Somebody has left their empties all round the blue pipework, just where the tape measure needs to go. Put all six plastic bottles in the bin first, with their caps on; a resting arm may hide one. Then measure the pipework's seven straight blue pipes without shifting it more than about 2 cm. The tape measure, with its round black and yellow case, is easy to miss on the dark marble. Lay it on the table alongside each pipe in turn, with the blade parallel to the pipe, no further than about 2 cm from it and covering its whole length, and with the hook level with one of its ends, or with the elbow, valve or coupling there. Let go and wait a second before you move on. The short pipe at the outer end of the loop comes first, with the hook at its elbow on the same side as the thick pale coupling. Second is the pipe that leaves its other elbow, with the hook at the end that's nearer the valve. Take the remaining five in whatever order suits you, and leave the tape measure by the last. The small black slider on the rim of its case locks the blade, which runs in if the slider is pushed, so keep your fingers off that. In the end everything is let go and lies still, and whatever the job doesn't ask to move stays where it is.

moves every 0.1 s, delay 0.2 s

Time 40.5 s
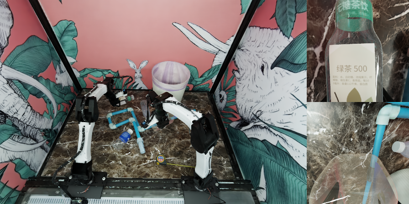C549 R512676369499598519454483587057 L435706427526594520548506412051

R506413544531506507490 L543406459511509477490
R506411546532507509490 L553424444507512474490
R504409547533508511490 L560439440505514473490
R499411552533508515490 L566448441504517472490
R493413558534508519490 L566449442504518471490
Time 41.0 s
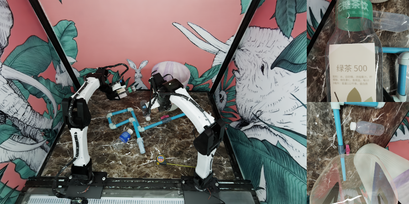C549 R512644384492584553463448577057 L447674410549583525540504409051

R488421570533509526490 L564446442504519471490
R486426577532509532490 L562444441504520470490
R489441582527511538490 L562443440503522470490
R491450583523511545490 L561444438502523470490
R497467579516514550490 L559446439501525472490
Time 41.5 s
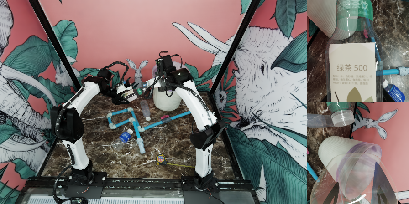C549 R511625405483563576485422561057 L467657390573567515521499402051

R501476574511515553490 L557448438500526473490
R506483564506519555490 L550454445499524476490
R510487555502521556490 L543459451499522479490
R513489547499523557490 L532467462499518483490
R516492543497525557490 L524472471500514486490
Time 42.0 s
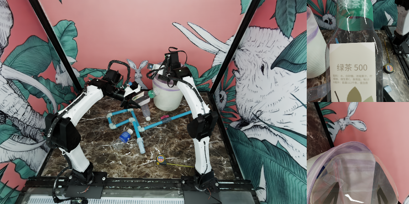C549 R517631431477552582540428556056 L488642369588546492493497400051

R519495541497526555490 L514477482501510489490
R519497541498526553490 L508480489502507491490
R516502536499524547490 L504483492502505493490
R514508531499523542490 L503487493501504494490
R509508522501517533490 L503489493501504494490
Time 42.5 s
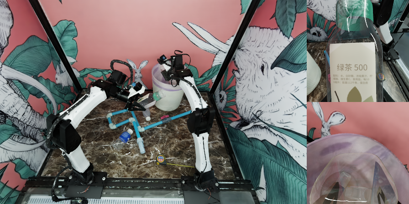C549 R527644445480552583590475537056 L493637363590540484484497401051

R506508518502513526490 L503489493501504494490
R503496515505508518529 L503490494501504495490
R501480514509505513529 L502493495501503496490
R500472513512503509522 L501495497501502497490
R500473512511501507500 L500496499
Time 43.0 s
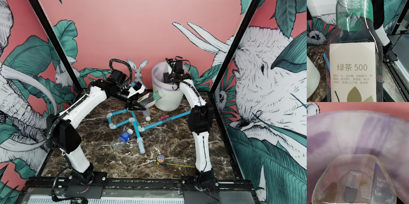C549 R529654446482556581597496524084 L494636362591536481481497402051

R500474511511501506500 L499498499
R500476510510500506500
R500477510510500505500
R500480508508500504500
R500484505507500502500 L500502501
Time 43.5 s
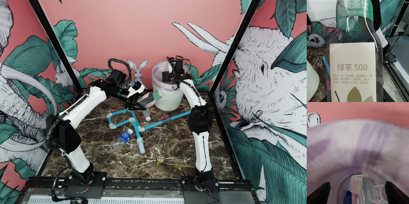C549 R529651448481551584597500522084 L494634361592534480479498402051

R499488503505500501500 L500503501
R499492501503500500500 L500503501
R499493499 L500502501
R500494498 L500503501
R500495498 L500503501
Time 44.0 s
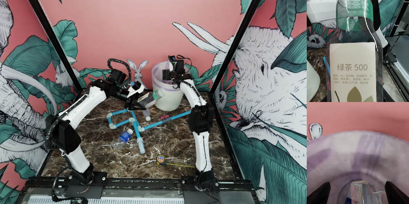C549 R529649450480547586598500522084 L494634361592534480479499402050

R500495498 L500503501
R500495498 L500502501
R500495498 L500502501
R500495498 L500503501
R501495499 L500502501
R501496499 L500502501
R501495499 L500502500
R501496499 L500502501
R501496499 L500502501
R501496499 L500502500
R501498499 L500502500
L500502500
L500502500
hold
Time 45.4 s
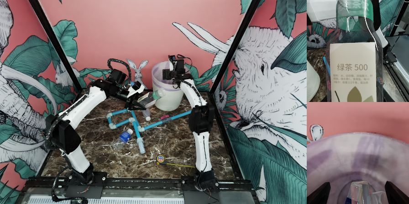C549 R529648450480547586598500522084 L494634361592534480479499402050

hold
hold
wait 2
R490478490499492506500
R480455479499484513500
R477433460505479518500
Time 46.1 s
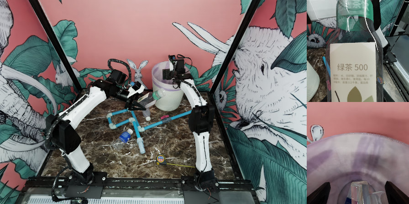C549 R529648449480547586597500523084 L494634361592535480479498402050

R479427444509476522500
R485444425512475523500
R485453420517474525500
R485474418519472525500
R485483420520471524500
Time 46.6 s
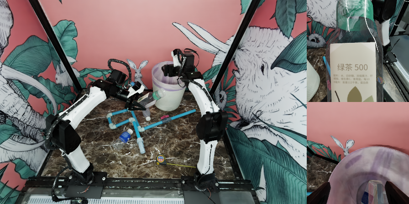C549 R524623421447528580585519549084 L494635361592535480480498402050

R486492421521469522500
R487495418521467520500
R488496415522466515500
R488499412522465511500
R490503417520468506506
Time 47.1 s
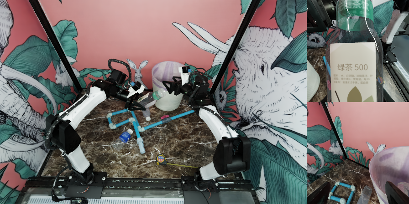C549 R521623388420496560558522579084 L494635361592535480480498402050

R493510423518471503506
R483514442513477501505
R473518457508482500500
R457513478503487499500
R445511490499489498500
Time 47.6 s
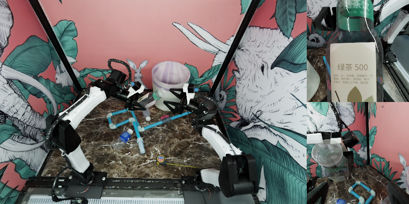C549 R514621362406481530530503595091 L494635361592535480480498402050

R452508503497494497500
R462508515495500497500
R474513519494503497500
R479516518493503497500
R485518517493502497500
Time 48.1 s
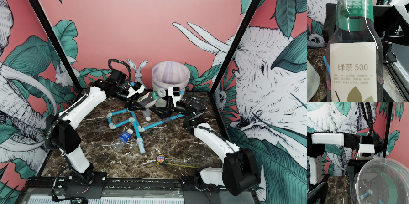C549 R499618357404480518519497598091 L494635361592535480480498402050

R490518516493502497500
R494518516493503497460
R494518515493502497460
R494517512494501497463
R491518505494497497483 L499500503
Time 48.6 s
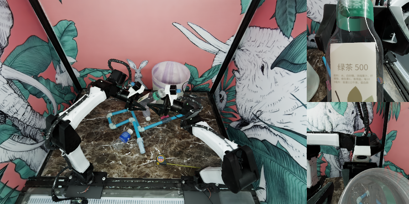C549 R498618361405480523524498597053 L494634360591535479478498402050

R492518504494497497486 L499500503
R493517503494498497486 L500500502
R494516502494498497486 L500499502
R496515501494498497490 L501498501
R496515501495498497490 L502498501
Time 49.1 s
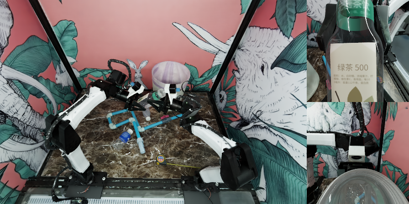C549 R497618362404480522523498597051 L493635361591535480480498402050

R496514501495499497490 L502497501
R497513501495499497490 L502497501
R497513500495499497490 L502497501
R497513500495499497490 L502497501
R497513500495499497490 L502496501
R497513500495499497490 L502496501
R497513500495499497490 L502496501
R497513500495499497490 L502496501
R497512500495499497490 L502496501
R497512500495499497490 L502496501
R497512500495498498490 L502496500
R497512500495499498490 L502496500
R497512500495499498490 L502496500
R497512500496499498490 L502496500
R497512500495499498490 L502496500
R497512500495498498490 L502496500501500498540
R497512500495498498490 L502496500501500498540
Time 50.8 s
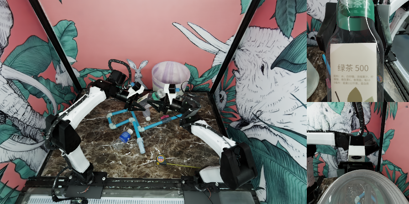C549 R496619362404481522523498597050 L493636361591536481480497402050

R498510500496499498490 L501497499501501499530
R507494502502503501490 L497502497
R509482501507504504490 L495504496497500503500
R508481500507503504490 L495505496497500503500
R507482500507503504490 L496505497497500503500
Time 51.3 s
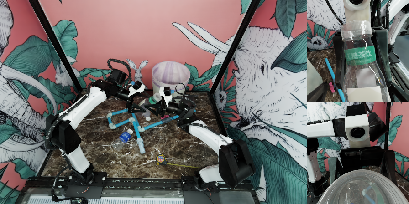C549 R493627361402489518518508598050 L495633362592533481480501402092

R505485500506503503490 L497504498
R522494497503501502490 L499503499
R540503495499500501490 L500503501
R560499510499511502490 L500502502
R567490524499520504490 L500502502
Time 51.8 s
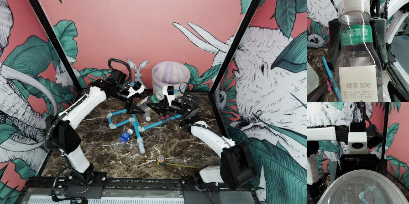C549 R503623362404484524524503597050 L494634361592535480479498402092

R553476543503526505490 L500502502
R538471557505527505490 L501502502
R524469571505528505490 L501502502
R519468581506529505490 L500502502
R517477586502531503490 L500502502
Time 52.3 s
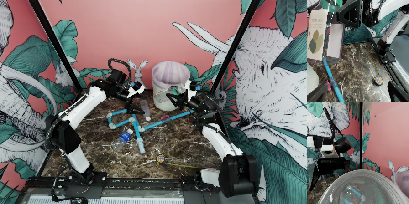C549 R522611378418475551553497585050 L494634361591535480479498402092

R516484590500532502490 L500502502
R515501591493531499490 L500501502
R512517591487530496490
R510541585477528493490
R508558579470526491490
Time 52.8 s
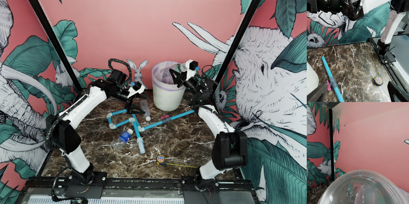C549 R528604408439472574578498563050 L494634361591535479479497402092

R507571568464523488490
R506577560462521487490
R504576554463519485490
R501573549466517485490
R498569543471513485490
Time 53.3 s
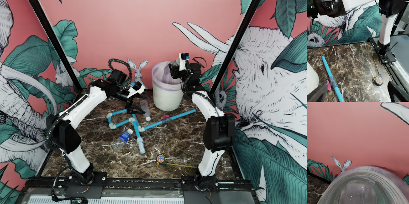C549 R531622434462508592593508537050 L494634361591535480479498402092

R496566536476510486490
R494555526482507488490
R493544518487504490490
R493528509492501493535
R494514504496500496535
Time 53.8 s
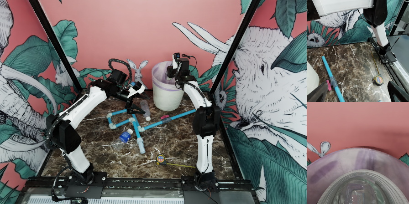C549 R531643449479537590598503522055 L494634361591535480479498402092

R495507501498499497524
R494506501498499498500
R493507501498498498500
R493506501499498498500
R493507501
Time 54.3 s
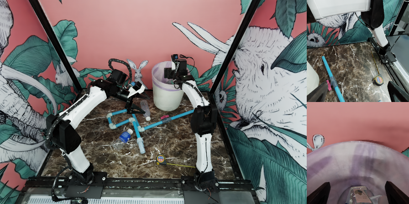C549 R532643450481539590598501520084 L494634361591535480479498402092

R495510502
R497508502
R500504501
hold
R501495499
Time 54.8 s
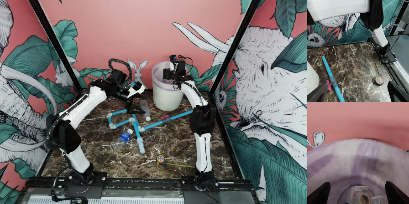C549 R530647450480541589598500522084 L494634361591535480479498402092

R501495500
R501495500
R501495500
R501495500
R501495500
R501496500
R501496499
R500497499
R500497499
R496486488494503503500 L490518499493490511500
R491475477488506505500 L479536499486481521500
R472470459488505499500 L467550492480474529500
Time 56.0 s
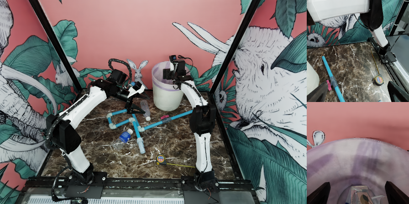C549 R530643449480541589598501521084 L493637362591539482483496402092

R455484446488503492500 L460554486477471532500
R442518437485499482500 L456554482476470533500
R440524434486497476500 L454556481476469534500
R441517435492494476500 L453559480477468534500
R443511438496493478500 L452560480478468535500
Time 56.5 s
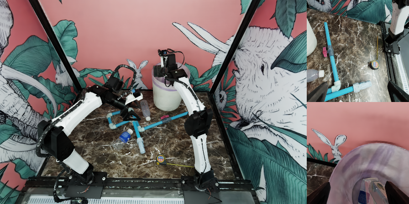C549 R507635432481549585597494525084 L481653358576565496516475404092

R450527449493493484500 L451560480481468535500
R456547458489495489500 L451558480484469536500
R477574476483500494506 L451559478487470536500
R494599490477505496506 L451558479490471537500
R505612500473509498506 L453556477493474536500
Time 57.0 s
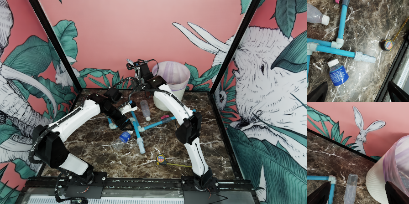C549 R481643412478559578590481540087 L465674353543590501559473424092

R504612503472510502500 L456554476495477534500
R507613507472511503500 L463547476496483528500
R511613508471511503500 L469539478497487523500
R513595511476511503500 L479525486499491515500
R513577512480510502500 L486515491499494510500
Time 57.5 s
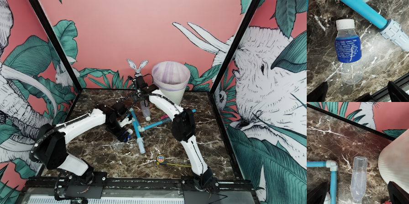C549 R484684415486581557594493532092 L452694344506600499581494441092

R508545506487507502500 L490509494499495507500
R504522498492503501500 L491508493498497506500
R503513491493501500500 L491508491498497506500
R503512491494501499500 L491508491497498505500
R503511491494501499500 L492507491497498505500
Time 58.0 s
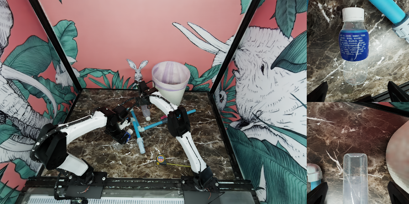C549 R487696420488586550597499525092 L451695344503600501583498444092

R503511491494501499500 L494504494498499503500
R503510493495501499500 L496502496
R502509495497500499500 L498501497
R501507497 L499500498
R501507498
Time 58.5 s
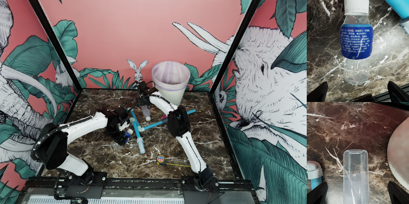C549 R488697418488587547597500525092 L450697343500600500584500445092

R501506498
R502506499
R501506499
R501504500
hold
hold
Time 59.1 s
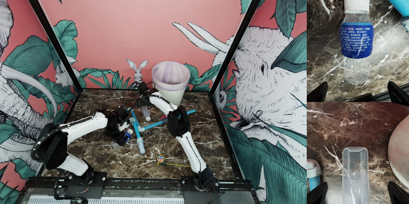C549 R488699417489588546597499525092 L449697342500600499584500445092

R499499502
hold
hold
hold
hold
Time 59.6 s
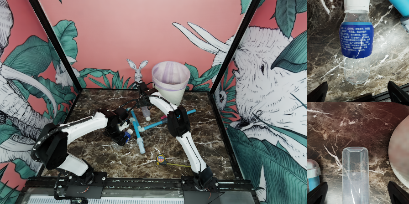C549 R488699418489588546597500525092 L449697342500600499584500445092

hold
R497511505 L504512505503500498500
R495522510502500501500 L507525511505500497500
R495534512 L505536508504500498500
R496541511500500500500 L505539507502500498500
R497536509 L503535505501500500500
R498529507 L502528503500500500500
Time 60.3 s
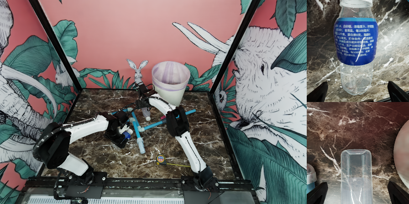C549 R487708419489588547597500525092 L449706341499600499584500445092

R498513506 L503516506
R499502505 L503508506
R499499505 L503504506
R500500503 L502503504
R501500502 L501504503
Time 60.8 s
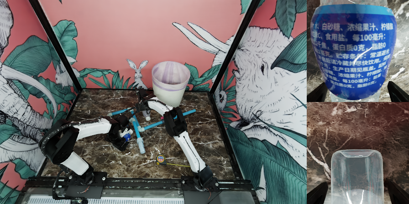C549 R486715420488588546597500525092 L449712341499600499584500445092

R501500502 L501504503
R501500502 L501503502
L500502501
hold
hold
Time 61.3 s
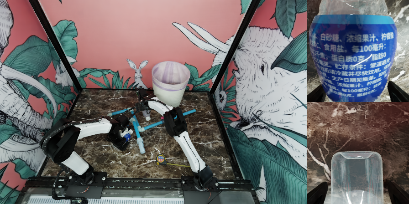C549 R486715421488588547597500525092 L449713342499600499584500445092

hold
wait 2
R500500500499500500460 L500500500500500500460
R500500500499500500460 L500500500500500500460
R501500499499500499462 L500500500500500500462
R502501498499500499479 L500500500500500500477
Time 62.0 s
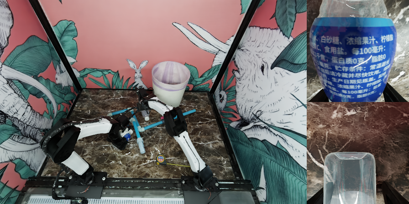C549 R486715422488587547597500525057 L449713342500600499584500445060

R502501498499500499480 L500500500500500500478
R501501498499500499481 L500500500500500500478
R501501498499500499481
R506481493499500497490
R510462487499500495490
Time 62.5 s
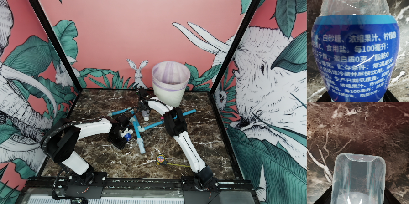C549 R486715421488588546597500525056 L449713342500600499584500445059

R509433484505496494490
R505405482511492494490
R504382485520486493490 L496479489495501501490
R502375485524481492490 L492458479490502503490
R504384483525477488490 L507433487492506494490
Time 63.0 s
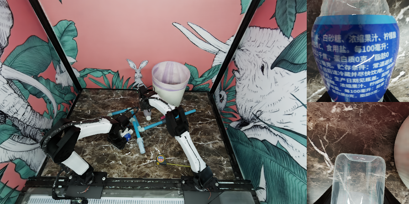C549 R489694416491586550594491533056 L448712341498600497584500445059

R507397485525475485490 L525415499496509484490
R511407486524475482490 L542414508498515473490
R512409488524476480490 L549420508498520468490
R511403491527476481490 L551430508499525465490
R509394494529475483490 L554436508501528463490
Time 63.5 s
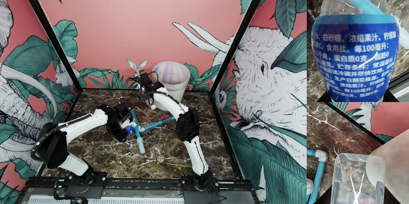C549 R491663412487574566578467553056 L459685344517599496575485436059

R507380502535475487490 L557440510505531461490
R506369509540475491490 L559440511508532459490
R512378522542478497490 L559437512511533458490
R520388536542481503490 L559435513514533456490
R532421553534490513490 L558434514517533455490
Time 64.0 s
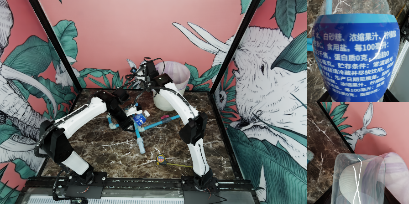C549 R492630415475553581551436557056 L477666349552585487538464415059

R536445563526496522490 L556433513519533455490
R529475560513503533490 L554434514521532456490
R520505556501506541490 L552435514522531456490
R510523543491509548490 L546442511520527461490
R507525532486511552490 L540447509518524465490
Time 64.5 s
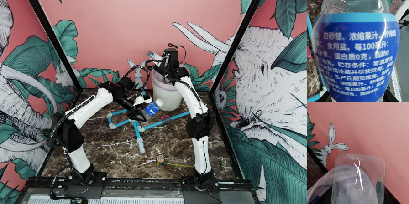C549 R513622441471530591569441541056 L497648358579556475487475404059

R506520523485513553490 L532455504515519471490
R507516520486516553490 L526461502512515476490
R507517517487516549490 L516468497509511482490
R508521517487516544490 L510472496506508486490
R504517514491513535490 L506476494504506489490
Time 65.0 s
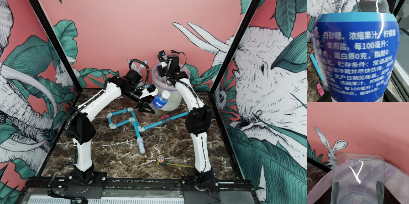C549 R517638449472536589595495531056 L507641362585542468468492405059

R501510512494510527490 L505477494503505490490
R498499508499506519530 L505479495503505490490
R498490505503503513530 L505479495503505491490
R498483504505502509522 L504481495502504492490
R498482503506501507500 L503487496501503494490
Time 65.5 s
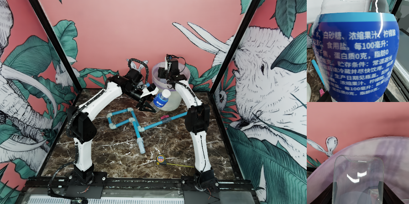C549 R518647452474540588596520519084 L508638362586539467466496406059

R498483503506500505500 L502494497500502497490
R498483503506500505500 L500498499
R498485502506500504500
R499488501505500503500
R500490500503500501500
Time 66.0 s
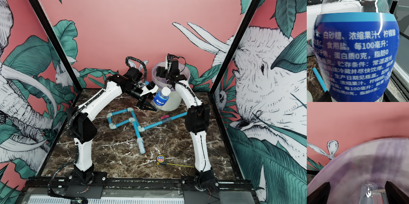C549 R518645452473537589595524519084 L508634361587535465463499407059

R500489498
R501488498
R501488498
R501489498 L500502500
R501489498 L500502500
R500490498
R500490498
R501490498
R501492498
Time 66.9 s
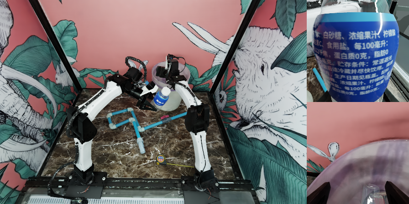C549 R518645453473535589595524519084 L508634361587535465463499407059

R500496499
hold
R500504500
R500507500
R500507500
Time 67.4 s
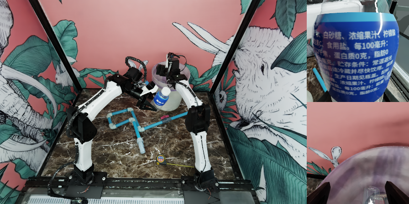C549 R518641453472533590595525520084 L508634361587535465463499407059

R500506500
R500506500
R500506500
R500506500
R500505500
R496493482499490499500
R492480463499481499500
R496455444505475501500
R500427433513474504500
R504427423519474509500
R505438419523474512500
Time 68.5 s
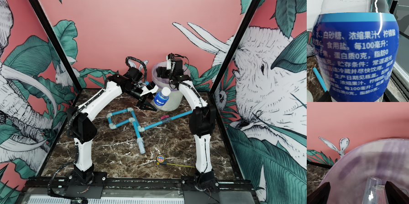C549 R519632436455533583589525538084 L508634361587535465463499407059

R505468416522473513500
R505485417522473514500
R506497417522473513500
R506498416522473512500
R507496415523473510500
